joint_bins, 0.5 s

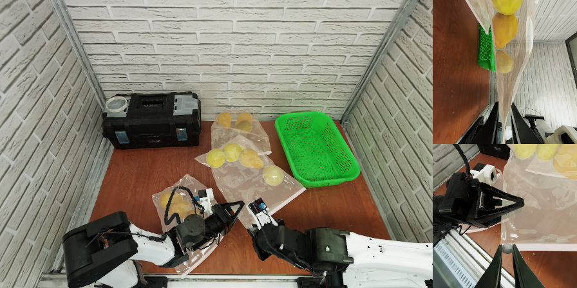R joints 79 57 45 -40 28 36, 129 -56 179, 55 45 -70, 57 -82 -8, 16. L joints -61 85 17 66 -9 -90, 205 -22 172, 60 -80 -4, 3 -3 100, 17. Camera -126 51 887, 63 0 -77, 1 -100 0

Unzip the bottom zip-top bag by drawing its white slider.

88 102 116 127 104 90 0 127 128 128 128 127 128 36
